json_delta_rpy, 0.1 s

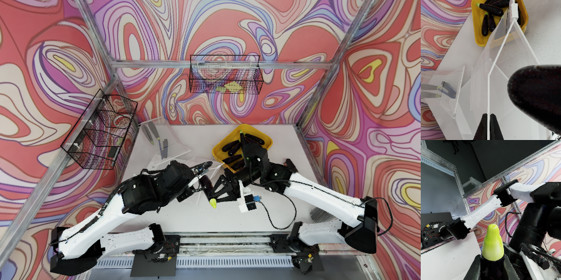R 76 59 352, -50 85 -14, 37 36 86, 23. L 171 148 299, 65 -30 -70, -72 -54 -44, 1. Camera -137 73 892, 64 -1 -77, -1 -100 0

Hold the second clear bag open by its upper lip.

{"right": {"position": {"x": 3.0, "y": 1.4, "z": -7.5}, "rotation": {"roll": 0.0, "pitch": 0.1, "yaw": -0.1}, "grip": 0.20}, "left": {"rotation": {"roll": 0.2, "pitch": -0.2, "yaw": 0.1}, "grip": 0.00}}
